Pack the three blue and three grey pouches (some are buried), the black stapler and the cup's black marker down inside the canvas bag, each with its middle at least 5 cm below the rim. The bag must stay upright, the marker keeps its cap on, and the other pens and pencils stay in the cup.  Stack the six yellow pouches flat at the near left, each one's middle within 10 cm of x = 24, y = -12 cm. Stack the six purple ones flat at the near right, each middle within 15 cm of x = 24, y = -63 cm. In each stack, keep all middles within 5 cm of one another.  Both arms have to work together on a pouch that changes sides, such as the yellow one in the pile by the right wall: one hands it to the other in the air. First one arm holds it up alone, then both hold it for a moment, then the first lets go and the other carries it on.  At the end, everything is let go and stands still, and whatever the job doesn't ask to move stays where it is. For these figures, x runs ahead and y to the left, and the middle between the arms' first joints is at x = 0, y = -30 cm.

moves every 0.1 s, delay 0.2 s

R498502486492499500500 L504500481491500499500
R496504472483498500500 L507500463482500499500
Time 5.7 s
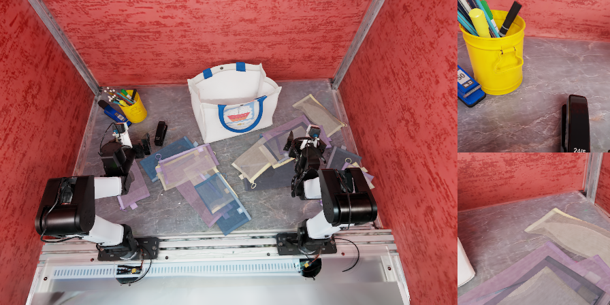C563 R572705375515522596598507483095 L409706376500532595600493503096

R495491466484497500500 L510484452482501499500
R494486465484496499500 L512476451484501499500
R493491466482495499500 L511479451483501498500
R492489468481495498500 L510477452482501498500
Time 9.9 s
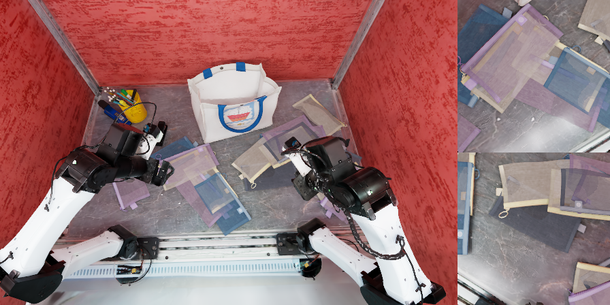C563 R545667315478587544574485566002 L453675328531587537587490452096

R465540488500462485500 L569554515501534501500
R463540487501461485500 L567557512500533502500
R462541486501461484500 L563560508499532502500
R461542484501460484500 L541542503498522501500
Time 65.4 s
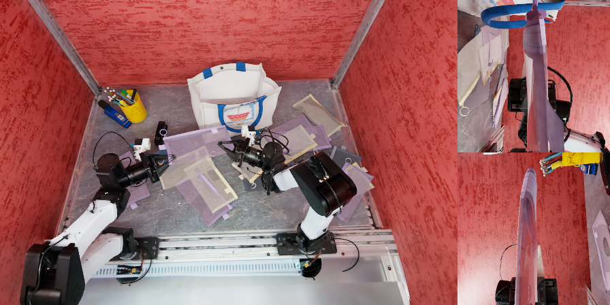C563 R491686355408495538493600495002 L456682340587510548508401506001

R502499503 L501498499
R502499503
R501499503
R501500503
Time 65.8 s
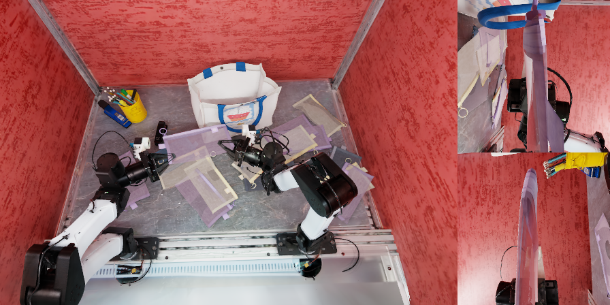C563 R491685355408494538492600496002 L456681340587510548508400505001

R501500502
R501500502
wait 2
L501501497500502500539
L502502496499503500539
L495506491497505501536
R497497493502496501499 L486515488493505501511
R496499490503494499499 L462518491491501501506
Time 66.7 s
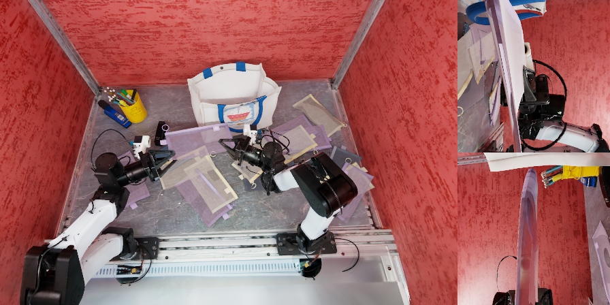C563 R492686357410496544493600494002 L458678338590507544508400499044

R495502489503492497499 L443519495490496501500
R498506477508485490499 L439533507489484512527
R500509465513479483499 L447546515488476521527
R512506458519474479499 L459559512482478529514
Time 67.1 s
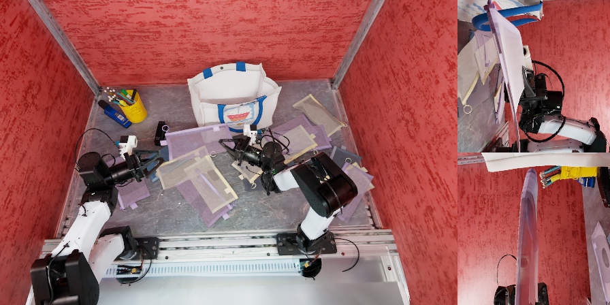C563 R491687356409498541496600495002 L440677340585509552513401496061

R524505453523471478499 L459570509476478533500
R535512459519473480499 L455571503471480536500
R540520463514476482499 L452572495468483537500
R544523468507481487499 L449569485465487537500
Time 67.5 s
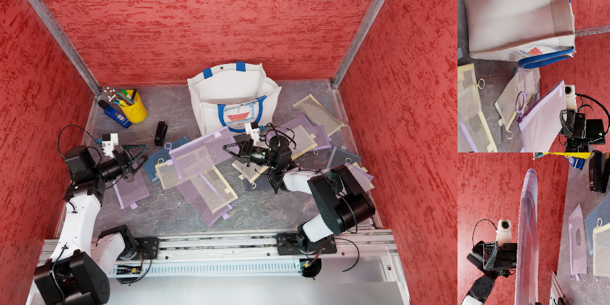C563 R497686349404508527512598515002 L432683345571529564536407502075

R546520472504484491499 L446565478463489537500
R547516473501489496499 L442559470462492537500
R546513474498493500499 L440554463461494537500
R545512471495497504499 L436548458461495537500
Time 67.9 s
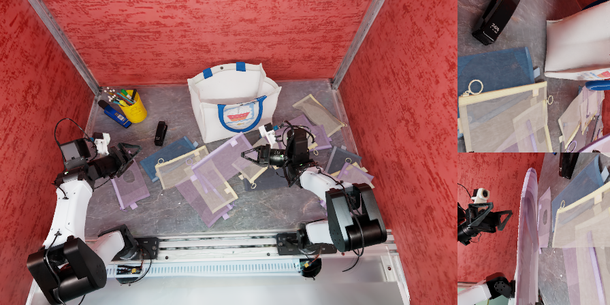C563 R513692346404522519527593525002 L418693348547562563564427524075

R543510471493501506499 L435543454460497536500
R541508470492504508499 L436537454461498533500
R539509469490507509499 L438532455461499531500
R535508465490507509499 L459527462469499519500
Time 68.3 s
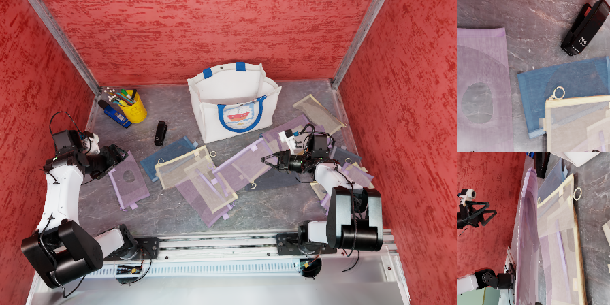C563 R531698344407527525532593520002 L400699345517586548583461541075

R531506463491507508499 L480523468477498509500
R525503459493503506499 L493520470482497502500
R521502457495500504499 L497519472484497500500
R515501455499494503499 L498519473485497499500
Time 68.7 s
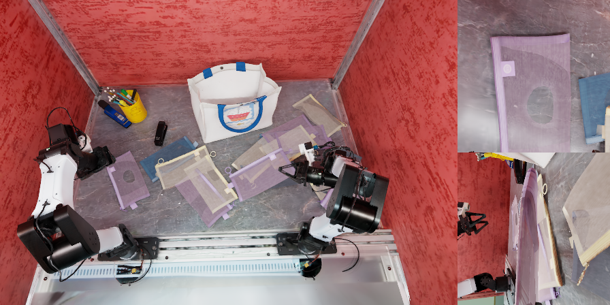C563 R546706337410529533533594507002 L389702342500594535588484545075

R511499454502490503499 L498518474485497499500
R506497456505486504499 L498519474485497499500
R504495458507484504499 L498519474485496499500
R502493467506486505499 L499517476487497499500
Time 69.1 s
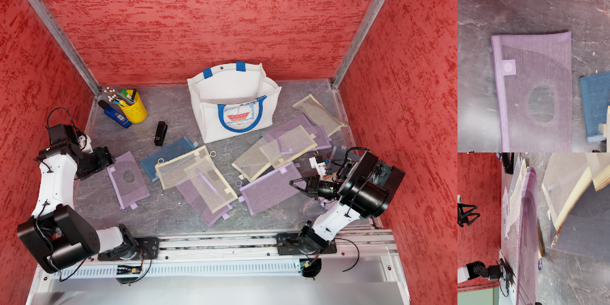C563 R555711326410532531536593507002 L389702342500594534588484544075

R501492474505489505499 L501513480489498499500
R498497485501495506499 L502510485492499499500
R495503493498499508499 L503508490495499499500
R493504497496502509499 L503506494497499499500
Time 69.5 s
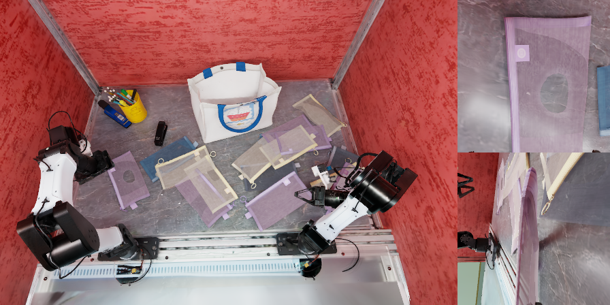C563 R559714317408533521538590521002 L388705337499597524587489548075

R494505498496503508499 L502503498
R494503499498503506499
R495503499498503505499 L501499502
R495501499499502504499
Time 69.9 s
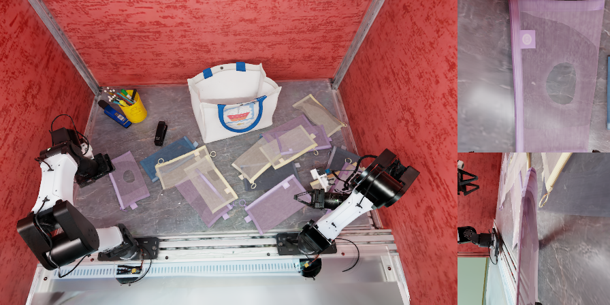C563 R558717316407530520533593518002 L389706335499598521587490548075

R495501499499502504499
R497499500500502501519
R498497500501502499519
R503501503504502493533
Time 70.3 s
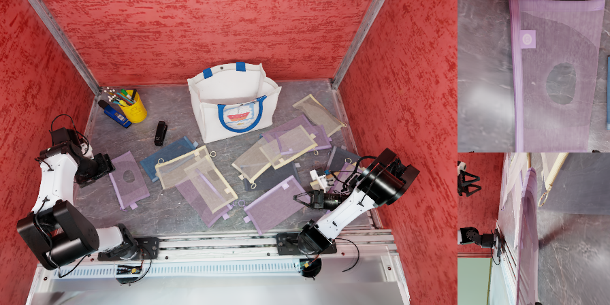C563 R558718316406529520532593517004 L389706335499598521587490549075

R507503506506503489520
R511509508507503487515
R513514509506504487505
R511515507504504490500
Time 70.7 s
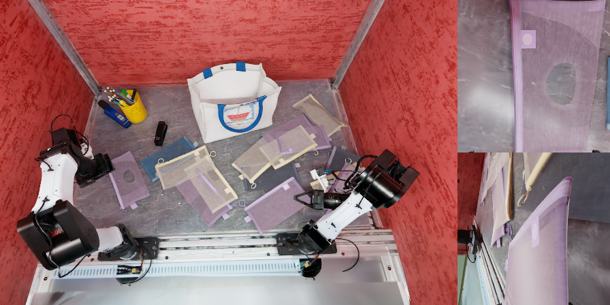C563 R561722318411540522545585527040 L389706335499598521586490549075

R509513506503504493500
R509502506502504496500
R510493507500504499500
R513484508501504498505
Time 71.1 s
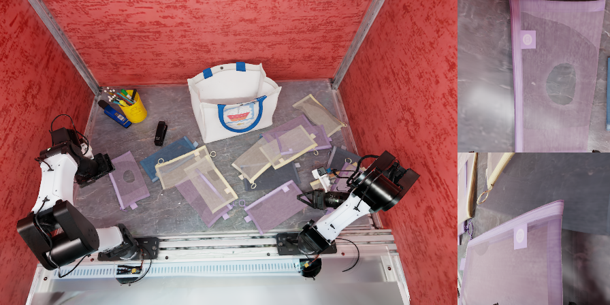C563 R566729321418552525557574534043 L388706335499598521586490549075

R513478508501504496505
R506464506502506496506
R498452503501508497500
R467458508495503504460
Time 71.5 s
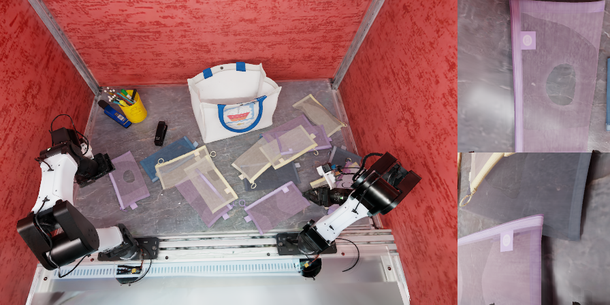C563 R573727324425559529566565538048 L388706335499598521586490549075

R439470513489497511460
R415480514483489516475
R410482511480488516495
R414480512481489512500
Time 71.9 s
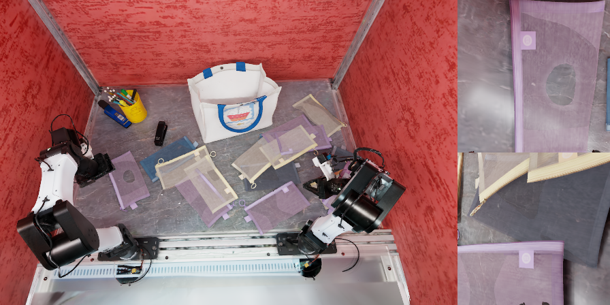C563 R565718328428566524568558545009 L388706335499598521586490549075

R417477513482489508500
R419474516485490505500
R420474515485492503500
R419479512485495501500
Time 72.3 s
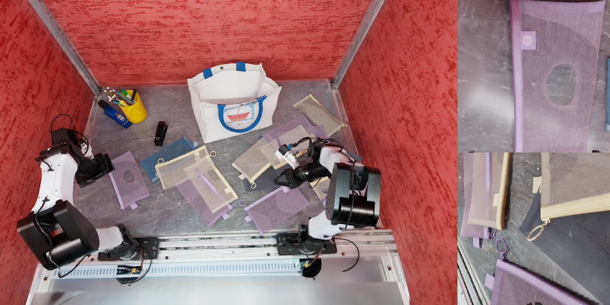C563 R535714332426566493553566554002 L388706335499598521586490549075

R420482509485496498500
R421485509487499496500
R423488511489501494500
R424492512491505493500
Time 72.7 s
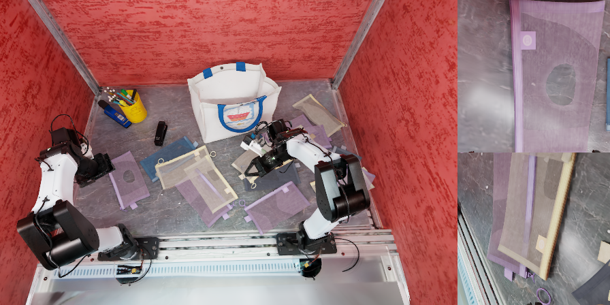C563 R511709336429568479548567557002 L388706335499598521586490549075

R424495513492508493500
R424496514494511494500
R423498516495512495500
R423499518497515497500
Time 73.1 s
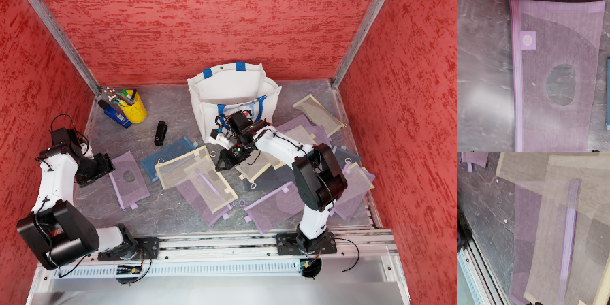C563 R485706340435572476551565556002 L388706335499598521586490549075

R423500519498517498500
R424501520498519500500
R422500522499521502500
R422500524499523506500
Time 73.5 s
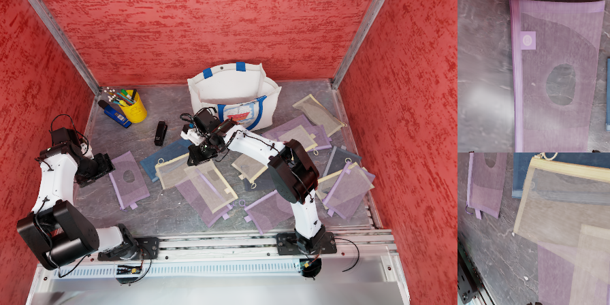C563 R457706345435575486560561552002 L388706335499598521586490549075

R422500525500524508500
R422501521500522511500
R422501517500519513500
R447502510499513510500
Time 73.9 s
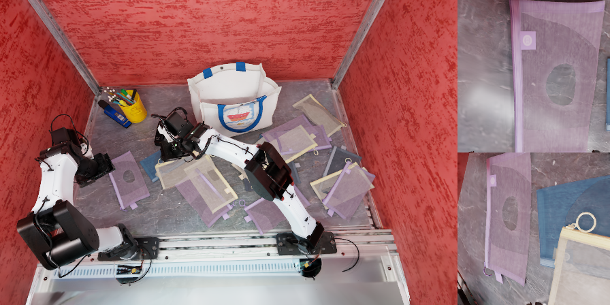C563 R434706351430572500565563544002 L388706335499598521586490549075

R472501505498509506500
R492500503497505503500
R496497505497503503500
R496497504498502503500
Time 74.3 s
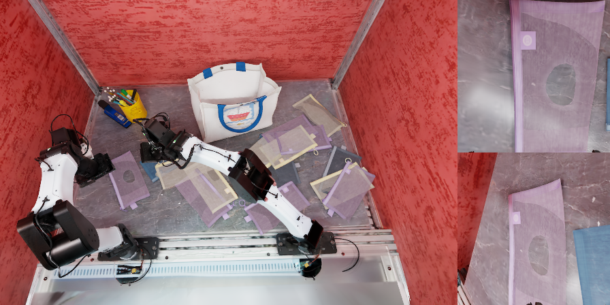C563 R419707352426567509565567537002 L388706335499598521586490549075

R497498503498501503500
R498501502
R499504500
R499505499
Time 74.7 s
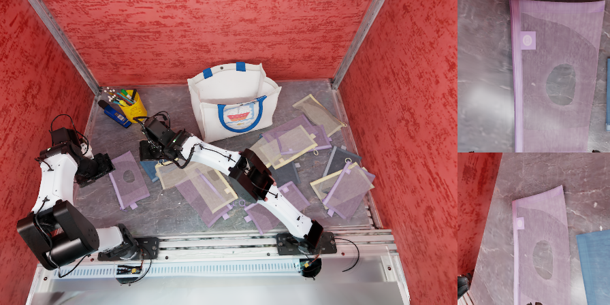C563 R418705354425565511564568535002 L388706335499598521586490549075

R499504498
R499502498
R499500498
R500499498
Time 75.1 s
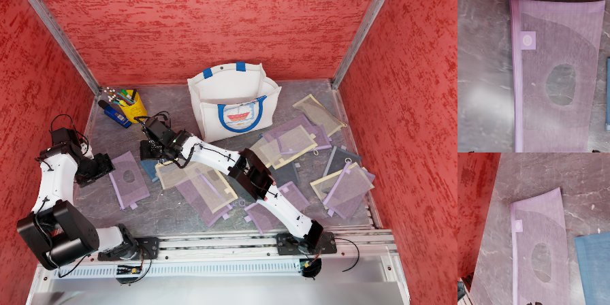C563 R418707354425565511564569534002 L388706335499598521586490549075

R500498498
hold
hold
hold
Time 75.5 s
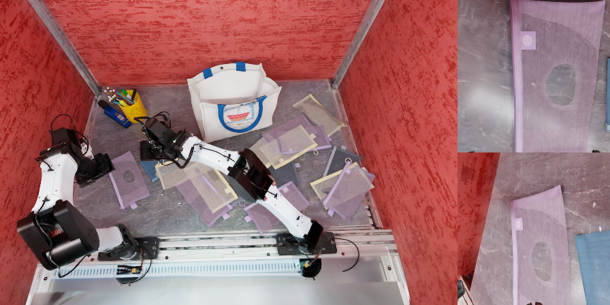C563 R418707354425565510564569534002 L388706335499598521586490549075

R497509495502501503500 L502515501503501501500
R493520490504502506500 L504531503506501502500
R496537482503503504500 L510547496505501502500
R497535476503503504500 L513552492503501501500
R493523477504502505500 L511545495503500501500
